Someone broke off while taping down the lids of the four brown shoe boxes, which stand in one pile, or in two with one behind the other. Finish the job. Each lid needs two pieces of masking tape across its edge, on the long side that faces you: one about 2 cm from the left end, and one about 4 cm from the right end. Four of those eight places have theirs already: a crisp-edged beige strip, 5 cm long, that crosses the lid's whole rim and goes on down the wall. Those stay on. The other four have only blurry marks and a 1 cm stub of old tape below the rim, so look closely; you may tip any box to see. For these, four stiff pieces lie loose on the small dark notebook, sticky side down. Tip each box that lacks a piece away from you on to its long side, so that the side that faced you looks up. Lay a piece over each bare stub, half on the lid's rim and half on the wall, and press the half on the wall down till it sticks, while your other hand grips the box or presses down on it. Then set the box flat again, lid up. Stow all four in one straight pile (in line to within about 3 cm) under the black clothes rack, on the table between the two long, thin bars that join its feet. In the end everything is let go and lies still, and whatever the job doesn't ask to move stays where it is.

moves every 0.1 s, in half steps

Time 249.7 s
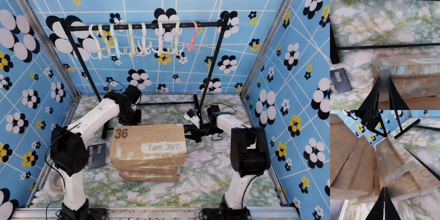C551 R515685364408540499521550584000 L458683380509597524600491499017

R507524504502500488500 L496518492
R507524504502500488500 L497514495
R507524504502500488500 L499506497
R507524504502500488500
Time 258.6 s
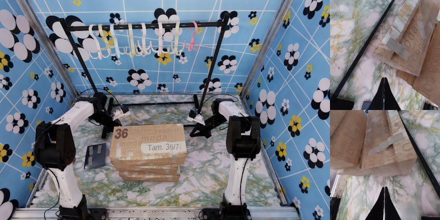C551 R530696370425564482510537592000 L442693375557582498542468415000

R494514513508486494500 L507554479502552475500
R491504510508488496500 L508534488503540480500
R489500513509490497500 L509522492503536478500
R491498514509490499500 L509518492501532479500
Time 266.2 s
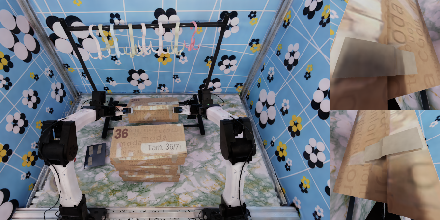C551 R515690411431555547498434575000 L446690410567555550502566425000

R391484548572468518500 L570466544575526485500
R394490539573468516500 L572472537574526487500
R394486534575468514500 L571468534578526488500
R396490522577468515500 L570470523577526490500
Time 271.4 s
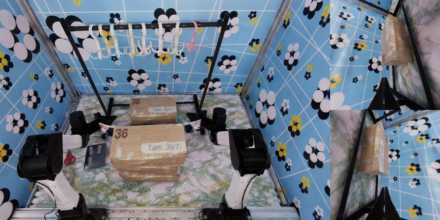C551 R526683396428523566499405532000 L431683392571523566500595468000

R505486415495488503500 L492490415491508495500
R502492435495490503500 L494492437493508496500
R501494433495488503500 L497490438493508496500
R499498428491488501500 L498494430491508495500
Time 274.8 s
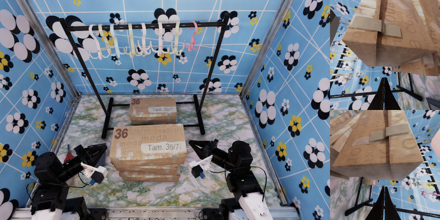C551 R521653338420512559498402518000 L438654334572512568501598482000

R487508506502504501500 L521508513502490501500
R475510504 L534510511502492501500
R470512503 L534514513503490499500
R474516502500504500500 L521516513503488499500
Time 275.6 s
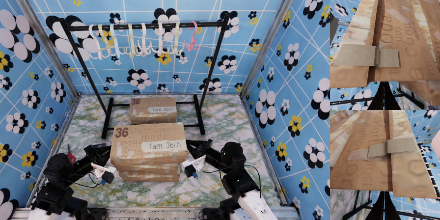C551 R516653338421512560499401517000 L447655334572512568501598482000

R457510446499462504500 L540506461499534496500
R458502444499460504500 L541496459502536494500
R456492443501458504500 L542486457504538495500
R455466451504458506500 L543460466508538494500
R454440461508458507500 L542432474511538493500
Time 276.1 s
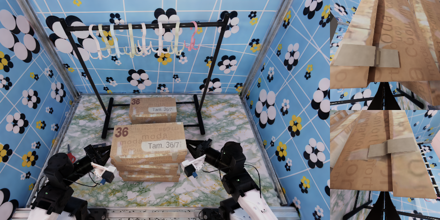C551 R515653339421512560498402518000 L446654335572513568501598481000

R454442460508458507500 L543434472513538494500
R457452452510456508500 L545440460515540492500
R458470442508456507500 L546456450515542492500
R457478439508456507500 L546464450515542492500
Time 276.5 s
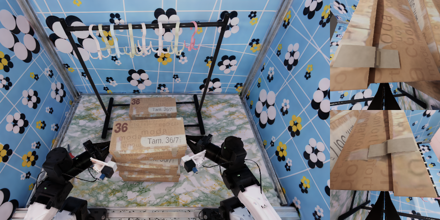C551 R515649341421512560499402517000 L446651337572513568501598480000

R457478439508458507500 L544464451515540492500
R456478441508458507500 L544464451515540492500
R456478441508458507500 L545464452515540492500
R456478441508458507500 L545464452515540492500
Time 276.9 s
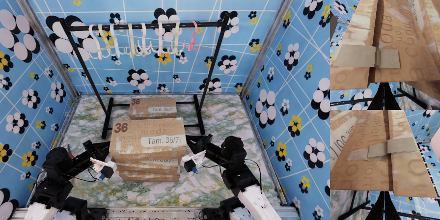C551 R515649341421511560499402517000 L446651337572513568501598480000

R454466460513456506500 L547446473523542493500
R450454479518454508500 L550428495532544494500
R448450506518454508500 L550424521532544494500
R444446517521452507500 L551420532536544493500
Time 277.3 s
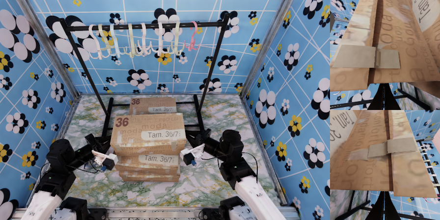C551 R515649349422513561499402520000 L446651345572514568501598479000

R442444517523452508500 L553420530536546493500
R440446516523452508500 L556422529536546493500
R439450513523452508500 L560424528535548495500
R436452515523450508500 L561426526535548495500
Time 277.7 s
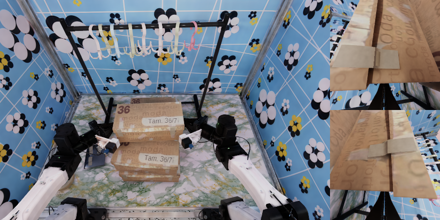C551 R515649364422514561499402521000 L446650360572514568501598479000

R434456516521450507500 L563432527534548494500
R430458515521450507500 L565440528529546495500
R428458514519450506500 L567440526529546495500
R428460514519452506500 L569440527527546496500
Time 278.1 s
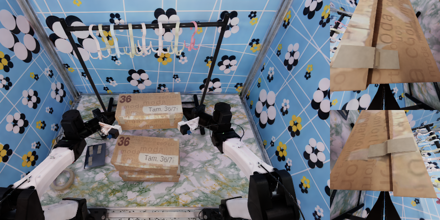C551 R514648379422513561499402520000 L445650375572513568501598479000

R425462515517452506500 L569444527525546496500
R425464515515452505500 L568448529524546497500
R425466490515452505500 L569450502522544497500
R425470490513454504500 L571452502522544497500
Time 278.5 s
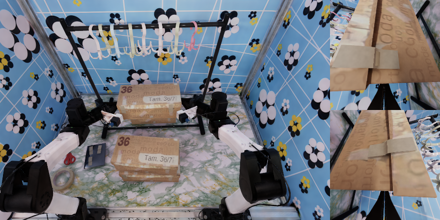C551 R514648391422513561499402520000 L445649388572513568501598480000

R425474496511456504500 L573454509520542496500
R425476517511456504500 L573456528520542496500
R425482496509456503500 L573460507520542498500
R424490494508456503500 L574466506518542497500
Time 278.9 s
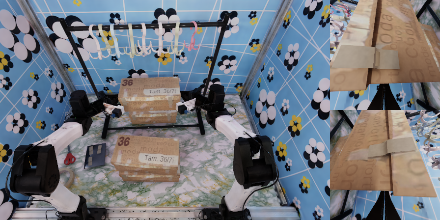C551 R514647402422512562500402518000 L445648399572512568501598482000

R422492499508458503500 L574468512520542498500
R420494518508458503500 L576470532520540498500
R421498497508458503500 L575472508518540497500
R423510491509460503500 L577488502520538498500
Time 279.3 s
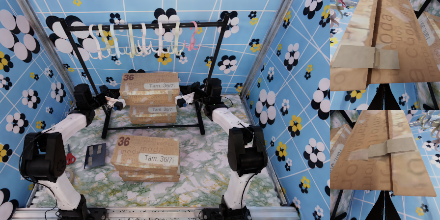C551 R513649413422511562500402518000 L444650410573512568501598482000

R422516493512460502500 L577498504522538499500
R422520508516462503500 L577504517523538499500
R419538496516462503500 L576522506522538499500
R419550477516462503500 L578534488520538498500
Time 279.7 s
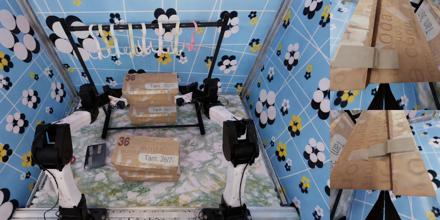C551 R513656421422512562499402518000 L444657418573511567501598482000

R420556467514462503500 L580540476520538498500
R421540459516462503500 L580524468520538498500
R422550449511462504500 L582534458518538497500
R421560440509462503500 L582544449513538498500
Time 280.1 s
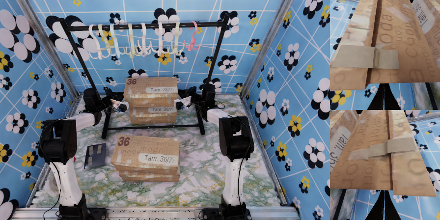C551 R513667424422511562500401517000 L444668422573511567501599484000

R420558438508460503500 L582548445511538497500
R420566438501460503500 L582554445505538497500
R420562438499462502500 L582550445503538499500
R439544450499468502500 L565530456504530499500
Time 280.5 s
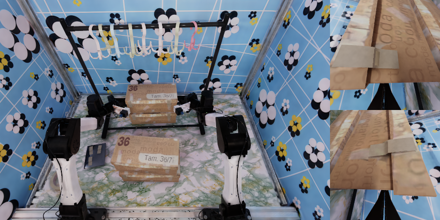C551 R513678423422513561499402520000 L444679421573513567501598480000

R456528462501476503500 L547516467504522499500
R473514474502482501500 L529504476506516500500
R487516483502488501500 L516506482504512499500
R496516488502492501500 L508506488504508499500
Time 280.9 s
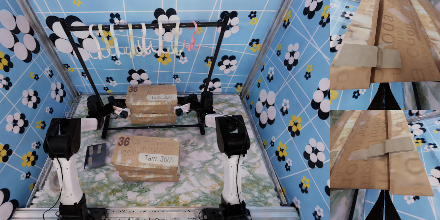C551 R513679423422513561499402520000 L444680421574513566501598480000

R504516495500496500500 L500506494504504499500
R506516496 L497508495
R510514495 L496508492502502501500
R513514494 L490510492
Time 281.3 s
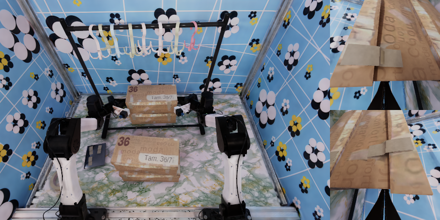C551 R513679423421513560499402520000 L444679421574512566501598481000

R519514494 L484512492
R521512494501498498500 L482512490
R521512494 L484512491
R519512494 L487512489498502499500
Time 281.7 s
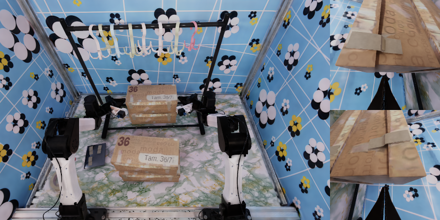C551 R516679423422513561500402520000 L440679421574512566501598481000

R513512492 L494512487
R509512492 L497512489
R505512491 L502512488
R501512490 L502512488
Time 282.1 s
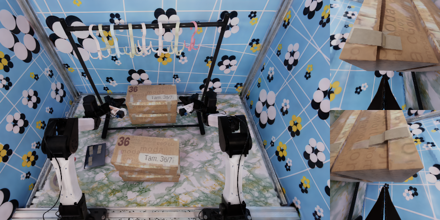C551 R517679423422512561500402519000 L439679421574512566501598481000

R501512492 L502512488
R503512492 L502512488
R503512492 L503508491
R503512492 L501502496
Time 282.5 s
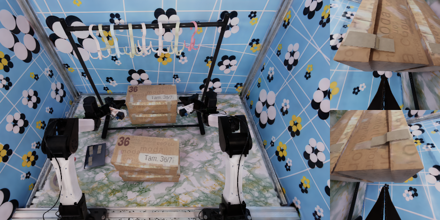C551 R517679423421513560499402519000 L439681420574513566501598479000

R502510494
R501504498
hold
hold
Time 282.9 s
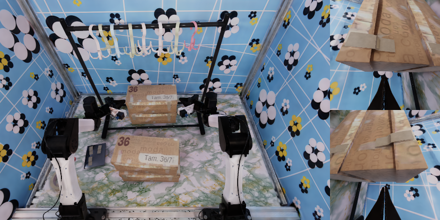C551 R517680422421513559498402520000 L440680420575512565501598480000

hold
R505500472497500503500 L494496473502502501500
R512500445494500504500 L490492446502504501500
R514494420492498504500 L485488425501506498500
R515464416496498505500 L483468423506506500500
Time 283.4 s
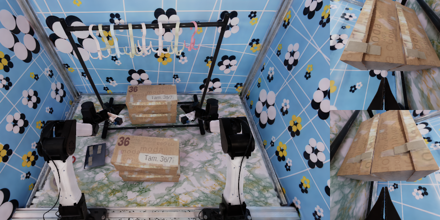C551 R520687413421519558498404529000 L438684411575515564502597476000

R513446418502498507500 L485460423509506499500
R507448441504498506500 L491466444509506499500
R506464439501498504500 L494476443506506500500
R506474432496498505500 L493482439502506501500
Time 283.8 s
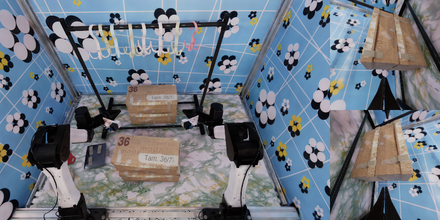C551 R521684401420519557499405530000 L435682401577514563502597477000

R507478416492498506500 L490488423500506500500
R504472438496498505500 L492482442502506501500
R501470439496498505500 L494488443502506501500
R502478431494498504500 L494494437499506502500
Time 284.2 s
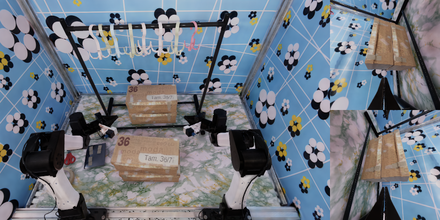C551 R522683390420520556500406534000 L433681390578514561502597476000

R503486415490498505500 L493500420496508501500
R501486435492498504500 L495494439497506501500
R500490437490498505500 L497498440496508501500
R498496430486500504500 L499506432494508500500
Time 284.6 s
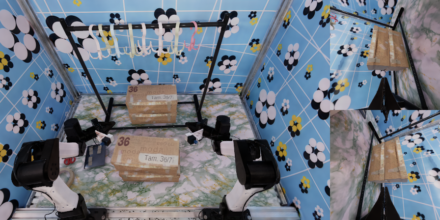C551 R523682378419521555501407537000 L432680380579515560501597475000

R498500411482500504500 L498512417492508499500
R497496432486500504500 L501508435492508499500
R495500433484500503500 L502506435492508497500
R494508429480500504500 L502510431491508497500
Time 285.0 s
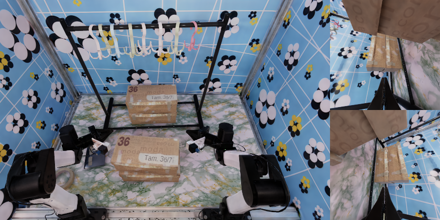C551 R523682367419523554501409541000 L431681369580516558500596473000

R492514411476500503500 L501516414488508498500
R494510430480500502500 L504512432490508499500
R493514432476502503500 L506512432489508496500
R491522425470504501500 L507516429483506494500
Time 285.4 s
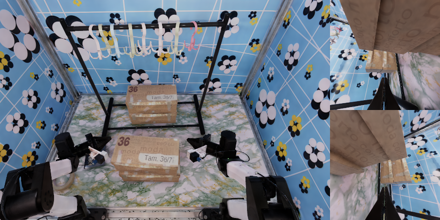C551 R523682357419525553502411546000 L431682360581517556500596471000

R488528414466504499500 L508518418481506494500
R492524430470504501500 L509512434483506494500
R490518442474506502500 L516508446486506497500
R489514450478506501500 L521508454488504498500
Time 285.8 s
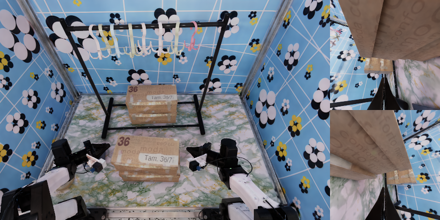C551 R521683344419530551503416554000 L431682350581519555500595468000

R486506453485504501500 L522504459489504501500
R491502463487504502500 L520504466489502501500
R493508470487504502500 L516504476489502501500
R496510475487504502500 L513510479489500501500
